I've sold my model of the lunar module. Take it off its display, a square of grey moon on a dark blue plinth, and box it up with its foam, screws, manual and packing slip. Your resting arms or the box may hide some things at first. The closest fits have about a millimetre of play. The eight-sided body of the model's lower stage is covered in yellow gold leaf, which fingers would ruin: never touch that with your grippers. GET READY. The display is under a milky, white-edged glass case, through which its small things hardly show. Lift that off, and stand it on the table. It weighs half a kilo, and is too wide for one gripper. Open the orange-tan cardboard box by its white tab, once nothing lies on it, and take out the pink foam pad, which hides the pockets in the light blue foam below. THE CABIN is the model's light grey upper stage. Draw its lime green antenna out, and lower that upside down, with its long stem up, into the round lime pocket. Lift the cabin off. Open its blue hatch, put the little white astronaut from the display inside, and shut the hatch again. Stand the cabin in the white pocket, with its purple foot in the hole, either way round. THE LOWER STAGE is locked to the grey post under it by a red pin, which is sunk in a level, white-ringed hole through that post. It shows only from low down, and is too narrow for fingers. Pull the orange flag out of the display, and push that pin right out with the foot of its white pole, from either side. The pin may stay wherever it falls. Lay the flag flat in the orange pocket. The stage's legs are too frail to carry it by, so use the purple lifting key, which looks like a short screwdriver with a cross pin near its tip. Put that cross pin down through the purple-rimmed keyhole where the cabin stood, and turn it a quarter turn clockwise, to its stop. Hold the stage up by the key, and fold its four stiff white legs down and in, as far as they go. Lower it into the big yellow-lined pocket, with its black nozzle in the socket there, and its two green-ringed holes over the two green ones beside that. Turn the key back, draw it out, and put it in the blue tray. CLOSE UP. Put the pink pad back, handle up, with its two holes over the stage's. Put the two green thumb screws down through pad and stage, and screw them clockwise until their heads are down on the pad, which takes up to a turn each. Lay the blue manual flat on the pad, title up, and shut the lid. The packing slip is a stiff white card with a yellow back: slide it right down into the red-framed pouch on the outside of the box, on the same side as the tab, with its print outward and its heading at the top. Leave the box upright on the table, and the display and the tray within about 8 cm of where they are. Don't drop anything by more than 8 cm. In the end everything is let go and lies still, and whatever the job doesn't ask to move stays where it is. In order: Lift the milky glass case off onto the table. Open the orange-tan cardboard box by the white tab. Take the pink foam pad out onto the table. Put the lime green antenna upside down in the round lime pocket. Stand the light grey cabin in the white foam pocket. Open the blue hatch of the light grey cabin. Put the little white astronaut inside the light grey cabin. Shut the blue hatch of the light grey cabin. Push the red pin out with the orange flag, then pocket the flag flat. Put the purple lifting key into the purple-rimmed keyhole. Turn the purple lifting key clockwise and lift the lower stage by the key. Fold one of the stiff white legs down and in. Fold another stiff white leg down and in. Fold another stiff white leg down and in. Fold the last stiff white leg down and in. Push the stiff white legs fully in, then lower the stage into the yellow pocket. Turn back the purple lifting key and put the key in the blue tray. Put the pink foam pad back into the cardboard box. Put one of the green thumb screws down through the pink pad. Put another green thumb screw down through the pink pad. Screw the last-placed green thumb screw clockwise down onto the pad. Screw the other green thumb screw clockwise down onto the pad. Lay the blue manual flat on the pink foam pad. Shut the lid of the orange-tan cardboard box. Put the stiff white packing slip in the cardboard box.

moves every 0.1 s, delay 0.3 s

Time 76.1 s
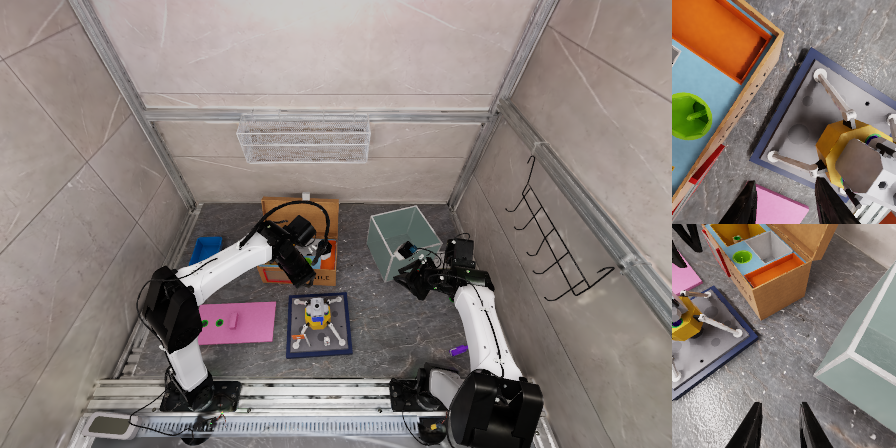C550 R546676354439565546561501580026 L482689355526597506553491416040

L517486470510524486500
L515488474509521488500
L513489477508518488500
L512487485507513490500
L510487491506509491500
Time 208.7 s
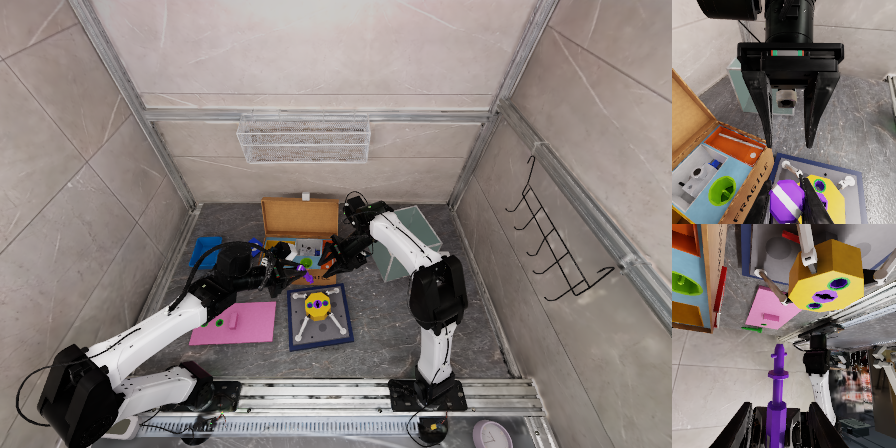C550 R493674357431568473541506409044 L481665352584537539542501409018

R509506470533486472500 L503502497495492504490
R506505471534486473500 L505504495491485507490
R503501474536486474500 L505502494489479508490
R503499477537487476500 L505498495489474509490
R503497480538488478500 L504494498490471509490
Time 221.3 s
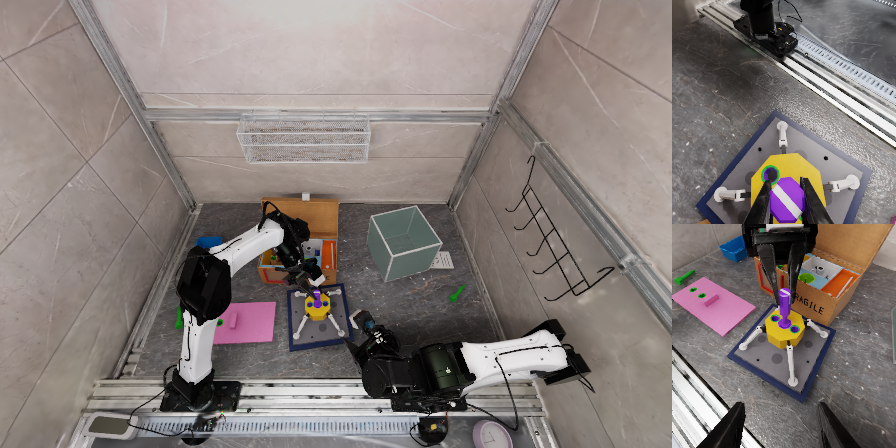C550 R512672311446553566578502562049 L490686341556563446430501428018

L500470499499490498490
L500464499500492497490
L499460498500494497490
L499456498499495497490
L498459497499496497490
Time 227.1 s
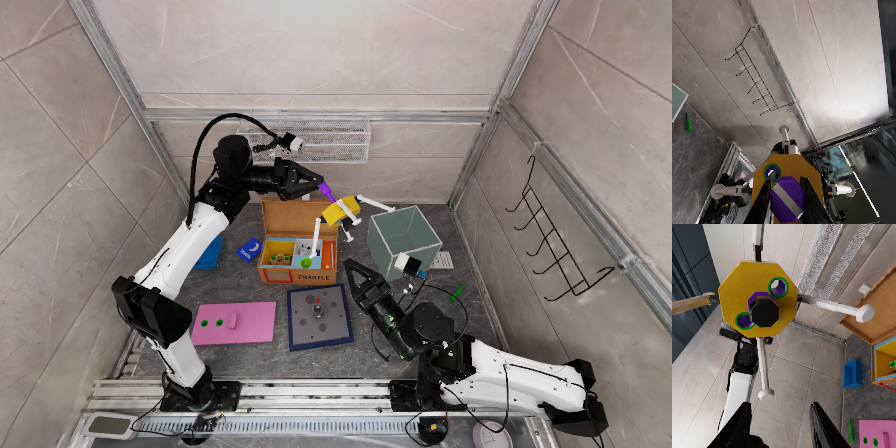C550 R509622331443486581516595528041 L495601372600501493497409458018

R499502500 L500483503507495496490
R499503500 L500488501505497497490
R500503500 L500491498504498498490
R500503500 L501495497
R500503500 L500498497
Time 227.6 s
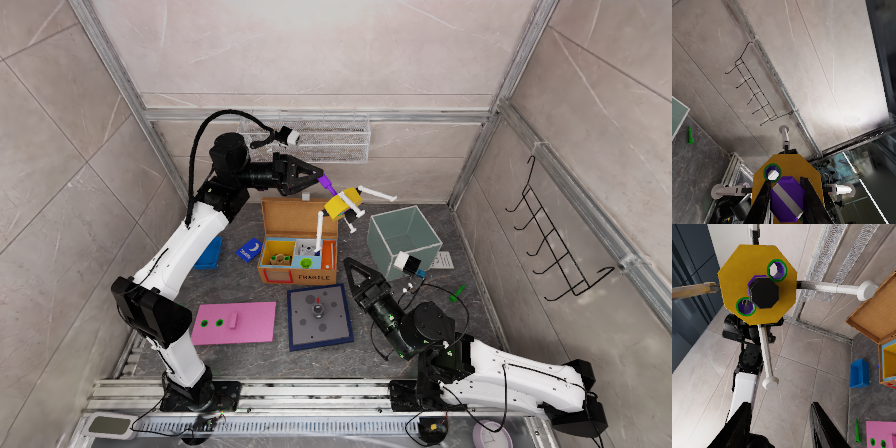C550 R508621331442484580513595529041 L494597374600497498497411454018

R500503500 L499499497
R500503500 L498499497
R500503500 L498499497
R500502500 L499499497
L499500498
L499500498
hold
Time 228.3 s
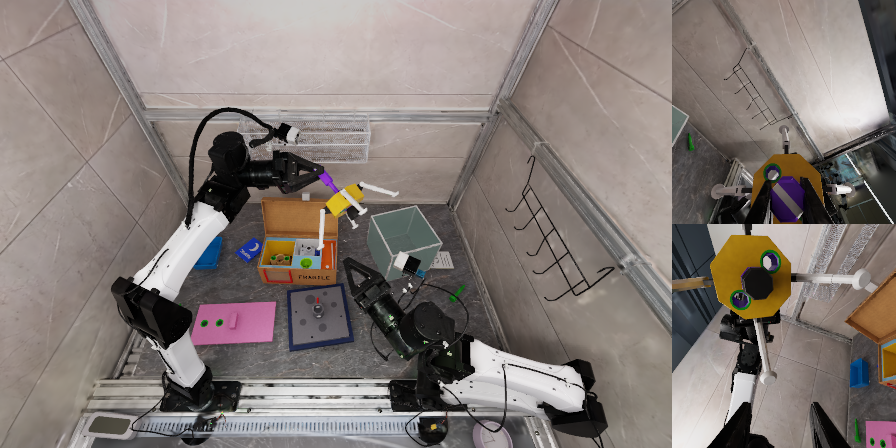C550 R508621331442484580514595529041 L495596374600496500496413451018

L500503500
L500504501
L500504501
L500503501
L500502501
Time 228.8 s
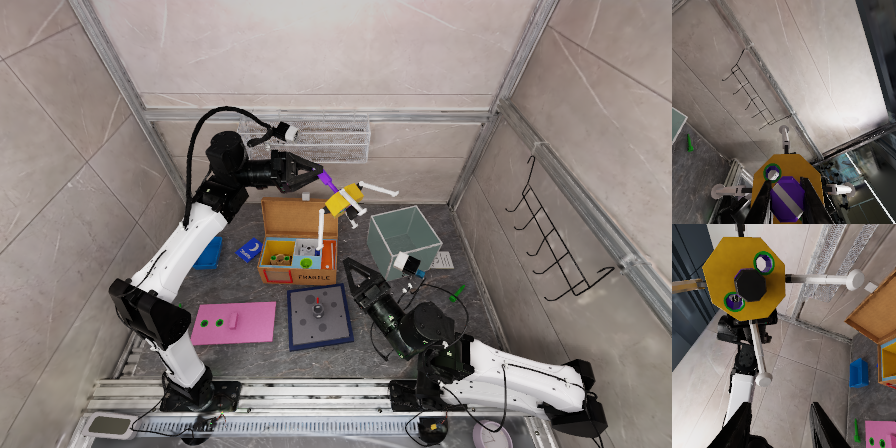C550 R508621331442484580514595529041 L495595373600496500496413451018

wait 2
R489498505499502497500
R477496510498503495500
R470494510498503496500
R472491507499503499500
R481485507500502502500
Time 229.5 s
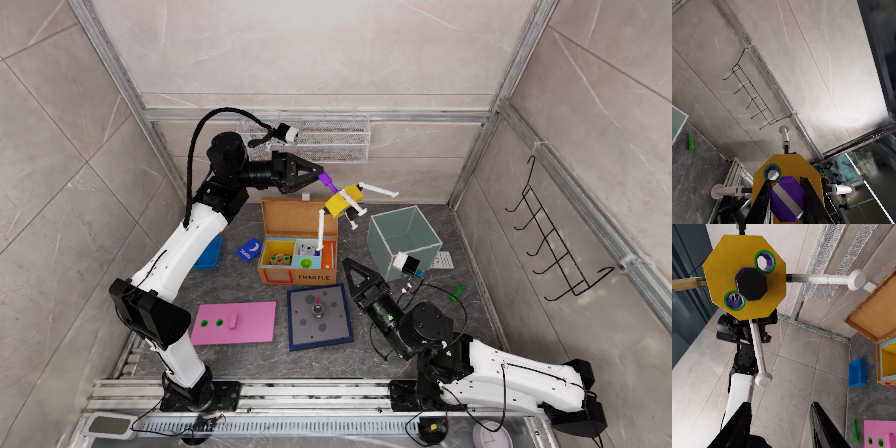C550 R506622331442486580516595528041 L495595373600496500496413451018

R489476510501502506500
R492468514502503508500
R491470515502502507500
R491475513502501506500
R491477511502499506500 L502501499
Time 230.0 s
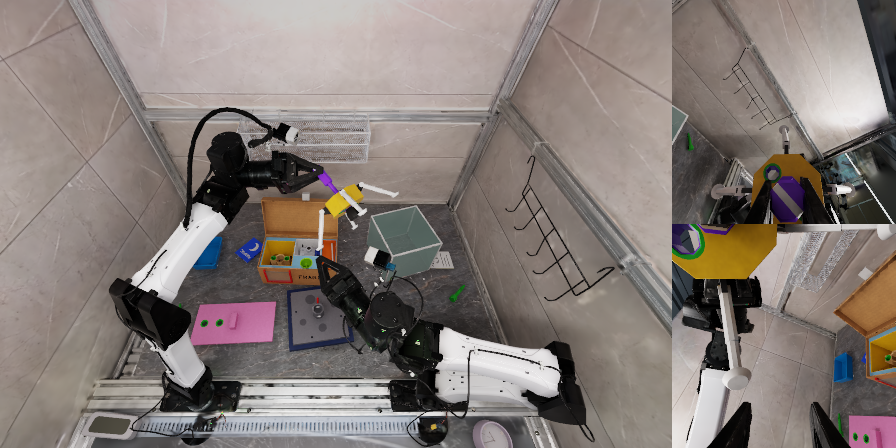C550 R494624335442494581525594525041 L495595373600496500496413451018

R494477506502498506500 L506501495
R495477503502498506500 L508501492500504501490
R496477501503498507495 L510501490500505501490
R496477501503498507495 L510501490500505501490
R497477501503499507495 L510501490500505501490
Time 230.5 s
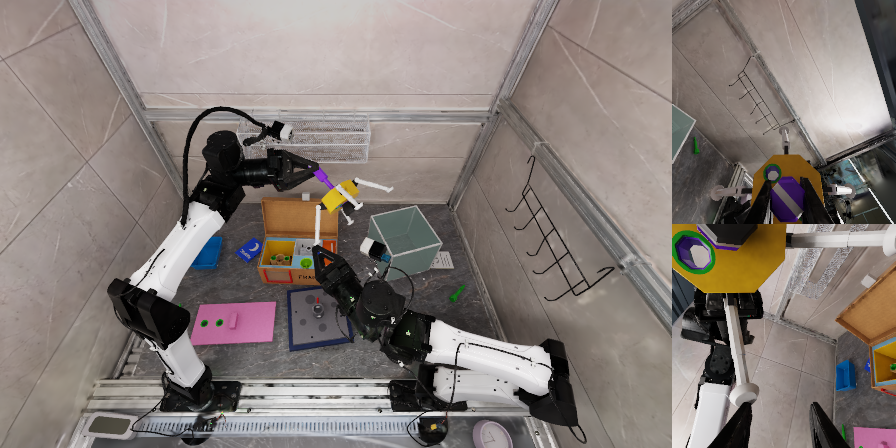C550 R492623339444495583526594523040 L492595376600496504498413451018

R497478501503499507495 L510500490499505500490
R497478501503499507495 L510500490499505500490
R498479501503499507495 L510500490499505500490
R498479502503499506495 L510500490500505500490
R498480501502499506495 L509500490499505500490
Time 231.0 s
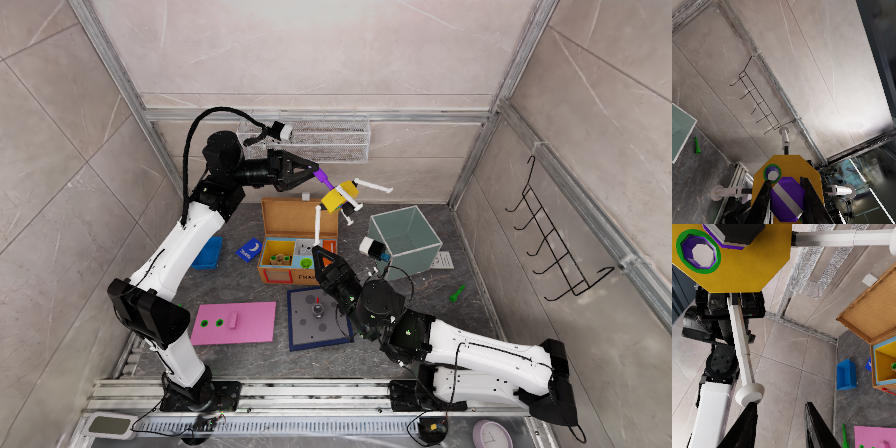C550 R492622339444494582525594524032 L492596376600496504499413451018

R499481501502500506495 L509500490499505500490
R499482502502500506495 L509500490499505500490
R499483502502500505495 L509500490499505501490
R500484502502500505495 L509500490499505501490
R500484502502500505495 L509500490499505501490
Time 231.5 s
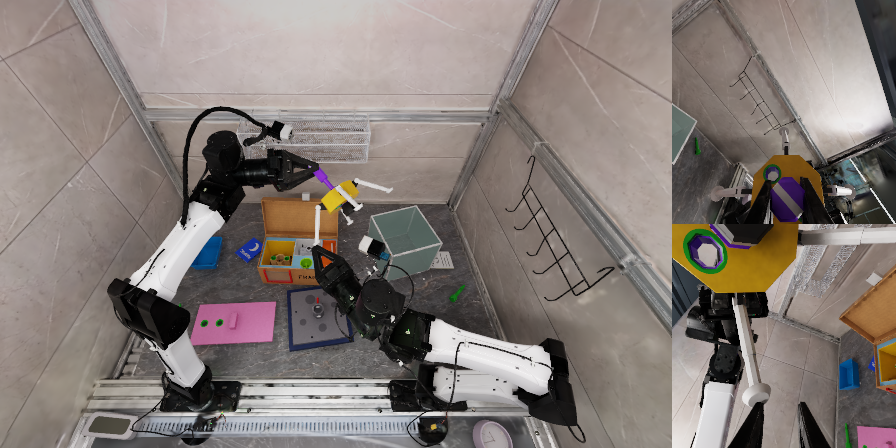C550 R491621339443494582524594524023 L492595376600496504499413450018

R500485502502500505495 L509501490499505500490
R500486502502500505495 L510500490499505500490
R500486502502501505495 L509500490499505500490
R501487503502501504495 L509500490499505500490
R501488503502501504495 L509501490499505500490
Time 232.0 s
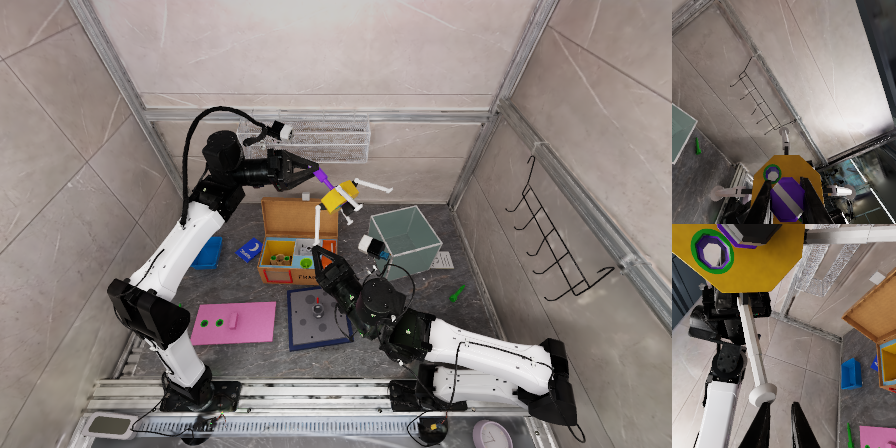C550 R491620339443493582523594525014 L492595376600496504499413450018

R501488503501501504495 L509501490499505500490
R501489503501501503495 L509501491499505500490
R501491503501501503500 L509501491498505501490
R501491503501501503500 L508501491498505501490
R501491503501501503500 L508501491498505501490
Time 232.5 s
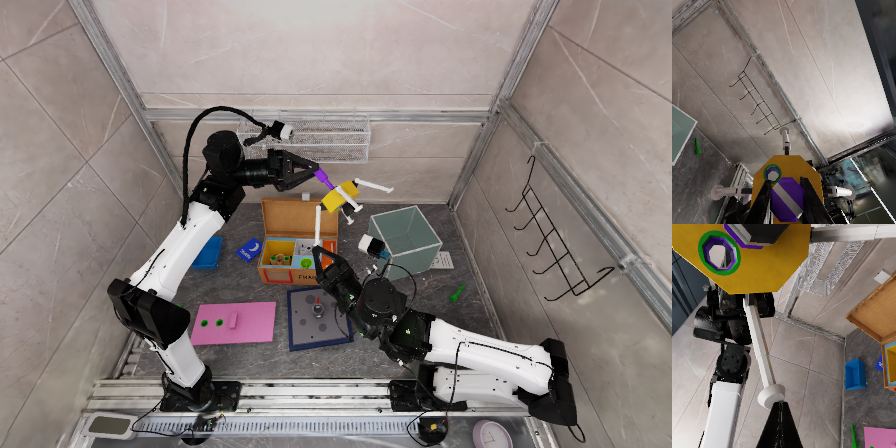C550 R491619339442492581522594525000 L492595376600496504499414450018

R501491503501502503508 L508501491498505500490
R501491503501502503500 L509501491498505500490
R501491503501502503500 L508501491498505500490
R501491503501502503500 L508501491498505500490
R501491503501502503500 L508501491498505501490
R501491503501502503500 L508501491498505501490
R501491503501502503500 L508501491498505500490
R502490503501502503500 L508501491498505500490
R502490503501502503500 L508501491498505500490
R502490503501502503500 L508501491498505500490
R502491503501502503500 L509501491498505501490
R502491503501502503500 L508501491498505501490
R501491503501501503500 L508501491498504500490
R501491503501501503500 L508501492498504501490
R501491503501501503514 L508501492498504501490
R502491503501502503512 L508501492498504501490
R502490503501501503507 L508502492498505501490
R502488503502501504500 L508503492498505501490
R502488502502501504500 L508503492498504501490
R502488502502501504500 L508503492498504501490
R502488502502501504513 L508503492498504501490
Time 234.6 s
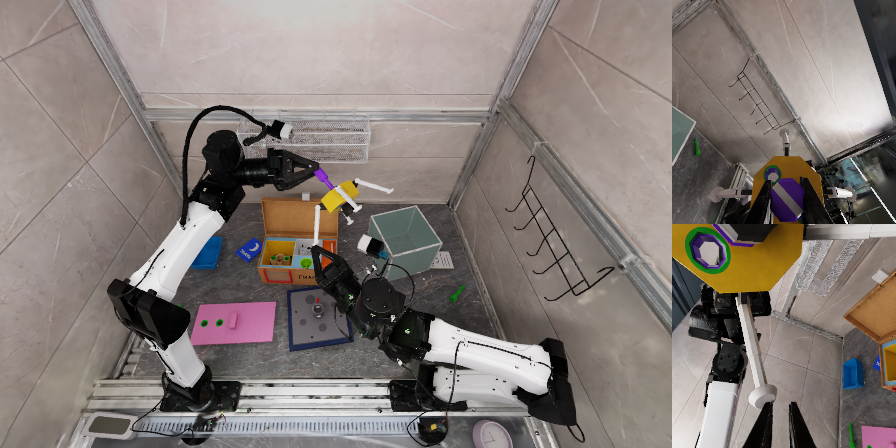C550 R491620339442493581523594525012 L492595376600496504498414449018

R502488502502501504513 L508503492498504501490
R502487502502501505507 L508503492498505501490
R503485502502501505500 L508503492499504501490
R503484502502501506500 L508503492499504501490
R503484502502501506500 L508503492499504501490
R504485501502501506510 L508503492499505501490
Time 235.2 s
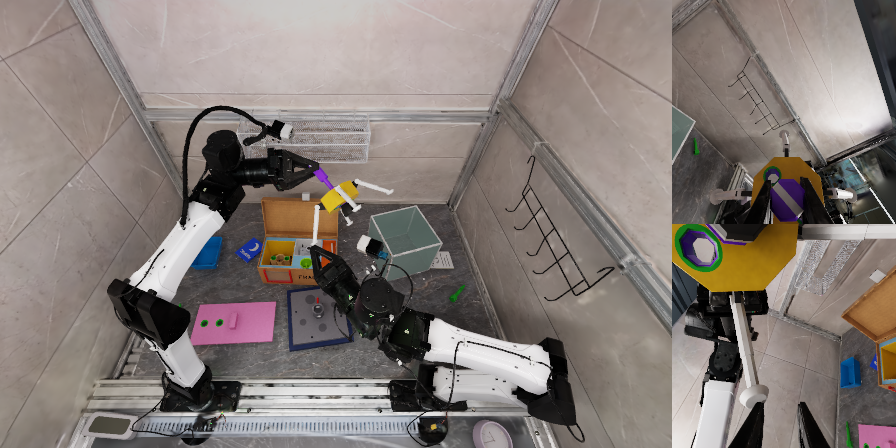C550 R490621339442494581524594525023 L492595376600496504498413450018

R505486499502501506510 L508503492499504501490
R511489493502501506506 L508503492499504501490
R516492487502501506500 L508503492499504501490
R521496483502501506500 L508504493499504501490
R523501482502503505500 L504503496500503501490
R532503490501504503508 L498502502
R539506497501503500508 L495501508
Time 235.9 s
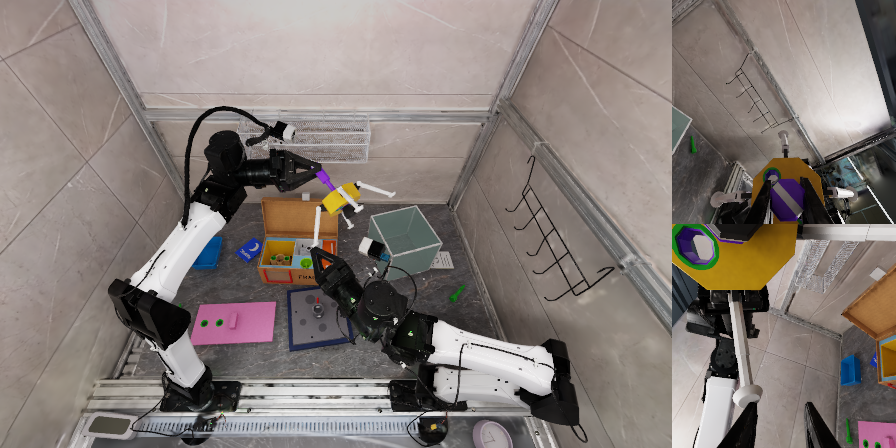C550 R492621337441493580523594525033 L494595374600496501497413451018

R531506501500503498505 L495499509501497499490
R517510501500502496500 L496499508501497499490
R500514499499499494500 L497499508501497499490
R493519500498499492500 L498499506
R494518500498499493500 L499500505
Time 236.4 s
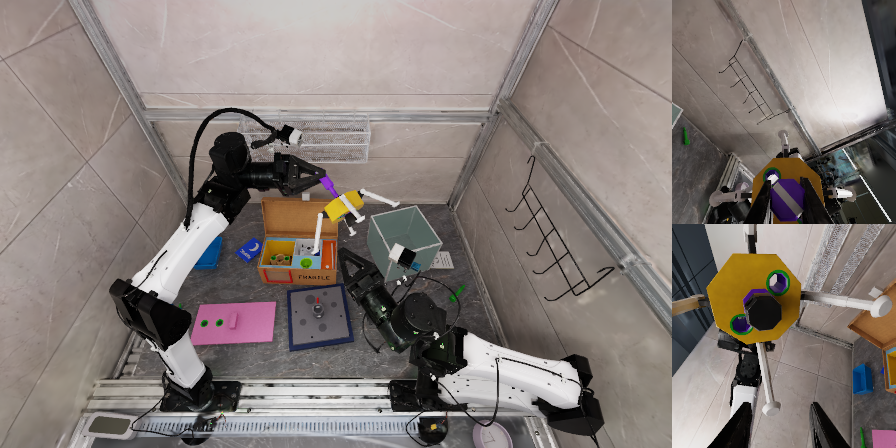C550 R506616334445484582513595527040 L496596371600497496496412452018

R496515499499499494500 L500500504
R497512499499499495500 L500501504
R498508499500499497500 L500502503
R500502499 L501502502
L500502501
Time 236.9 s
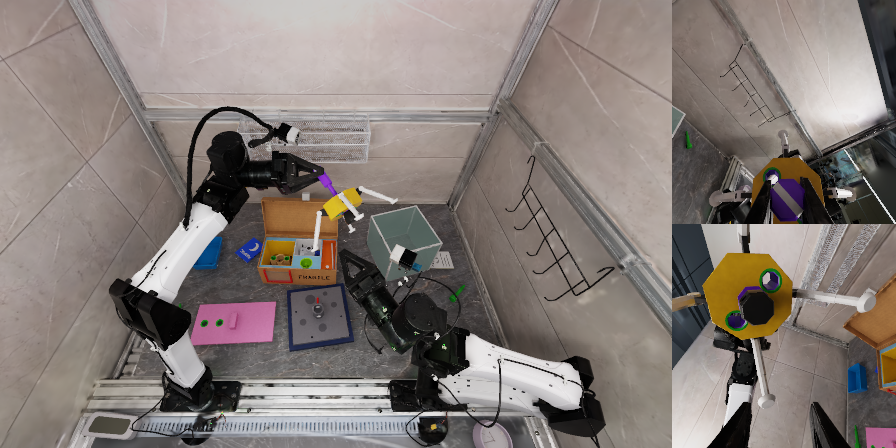C550 R506619334445487582517595526041 L495595372600496498496413450018

R501498500 L500502501
L500502501
L500502500
L500502500
hold
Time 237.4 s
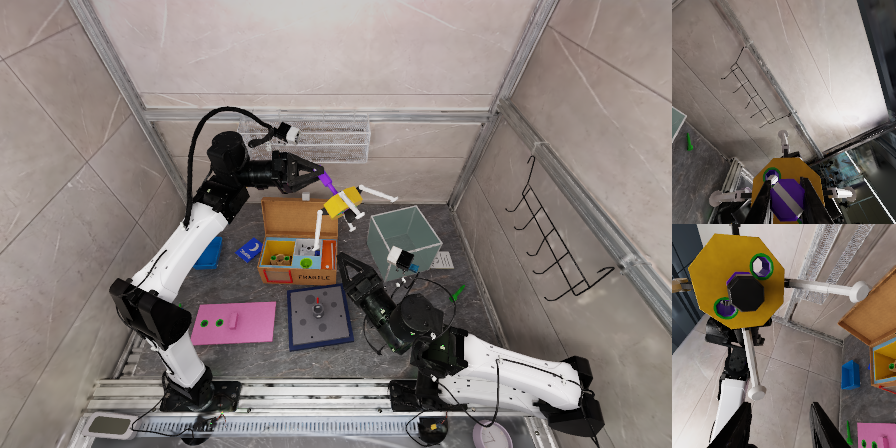C550 R505621333444489582520595526041 L495595373600496499496413450018

hold
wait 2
R491498499500502502500
R482498499499503503500
R475497499499505504500
R474495501499507505500
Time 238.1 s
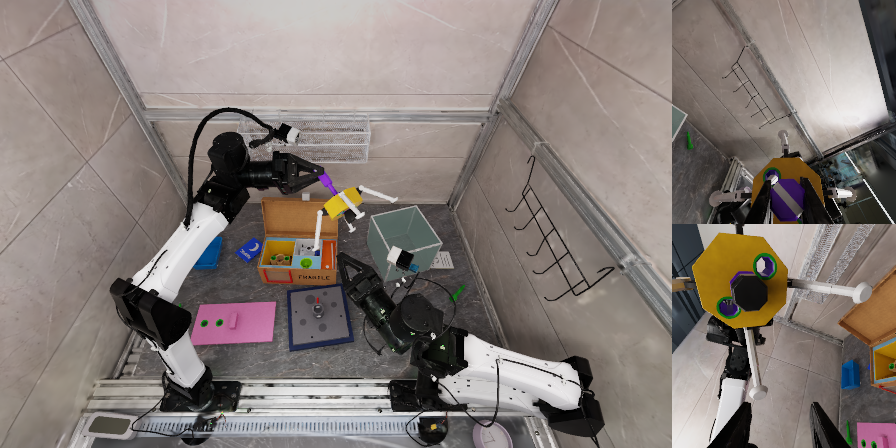C550 R505621333443489582519594526041 L495596373600496499496413451018

R482485506500507507500
R489477510501507509500
R496468514501506510500
R495470516501504509500
R495475517501503506500
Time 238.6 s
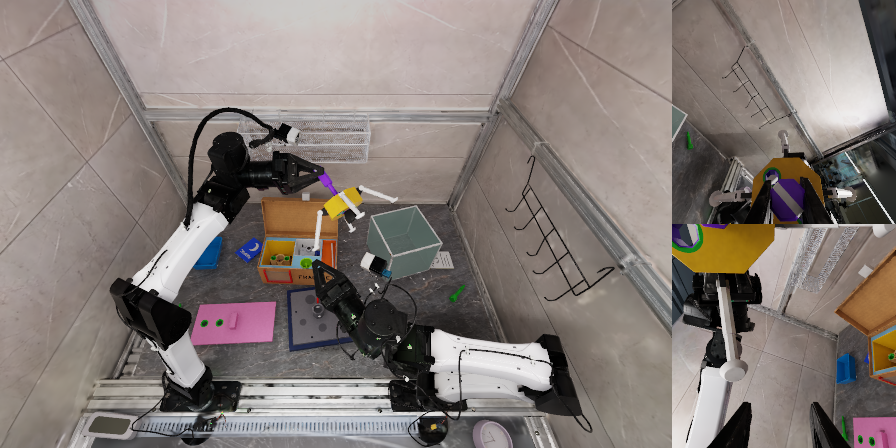C550 R492626333444492582523594524041 L495596373600496499496413451018

R494480515500502505500
R495484508500500504500
R497487503500500504500
R499490501500499504495
R499490501500500504495
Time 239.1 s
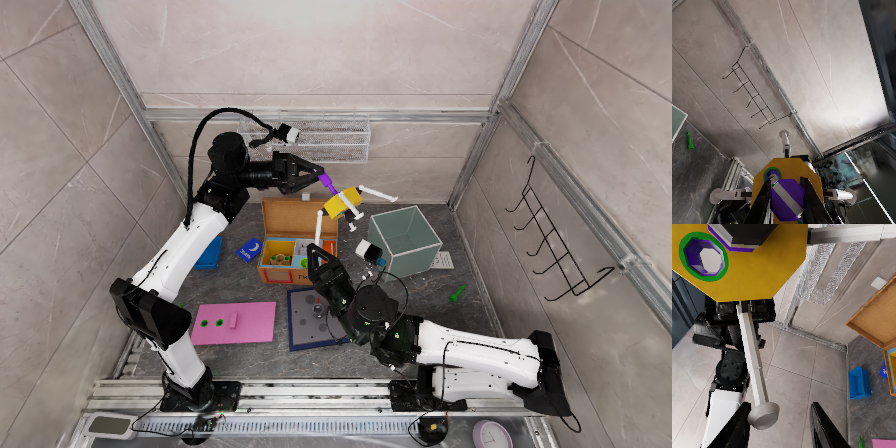C550 R489619339449489585520595524041 L495596373600496499496413451018

R500490501500500504495
R500490501500500504495
R500491501500500504495
R500494501499500503495
R500497500499500501495
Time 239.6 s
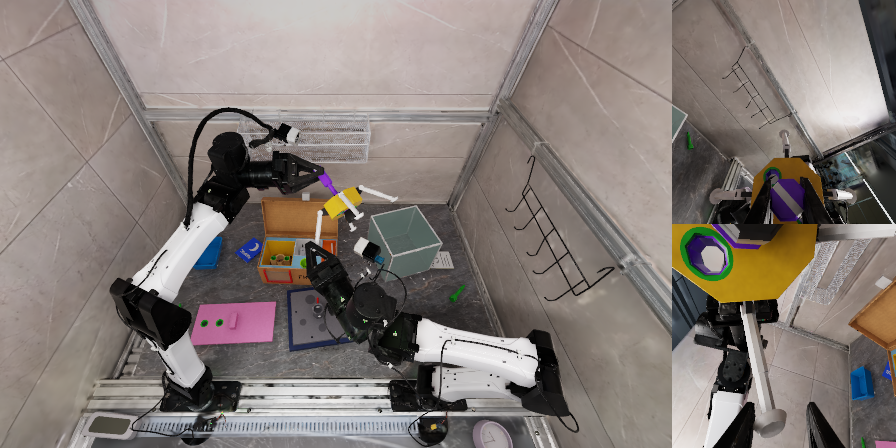C550 R489618339449488585519595525035 L495596373600496499496413451018

R500500500500500500495
R500502500500500499495
R500503500500500499495
R500503500500500499495
R500503500500500499495
